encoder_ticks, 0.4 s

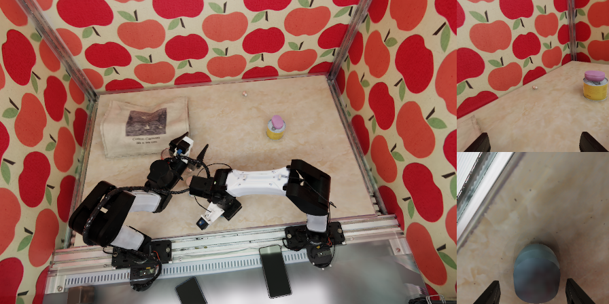R joints 70 106 72 -57 0 -60, 113 3 39, 0 -1 -100, 76 64 0, 57. L joints -32 87 18 70 5 11, 324 82 176, 80 -60 3, -59 -79 -19, 77. Camera -164 3 977, 48 -3 -88, -10 -99 -2
2843,3253,2872,1395,2049,1361,57,1687,3041,2256,2849,2106,2170,77

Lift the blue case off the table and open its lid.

2838,3260,2860,1419,2046,1358,58,1687,3041,2256,2849,2106,2170,78
